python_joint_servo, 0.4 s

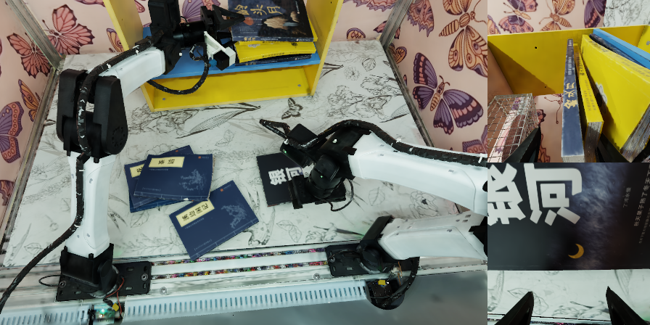R joints 42 72 40 -56 2 37, 139 -181 43, 4 1 -100, 9 -100 0, 72. L joints -20 136 112 15 55 102, 541 -38 228, 25 -96 -8, 5 10 -99, 53. Camera -115 2 710, 49 -4 -87, -8 -100 0
right.servo_j([0.738, 1.255, 0.697, -0.981, 0.031, 0.647])
right.gripper.move(0.072)
left.servo_j([-0.353, 2.382, 1.957, 0.268, 0.964, 1.775])
left.gripper.move(0.053)

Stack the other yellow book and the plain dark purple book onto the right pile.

right.servo_j([0.737, 1.295, 0.617, -0.881, 0.032, 0.639])
right.gripper.move(0.073)
left.servo_j([-0.364, 2.393, 2.074, -0.091, 0.940, 1.878])
left.gripper.move(0.059)
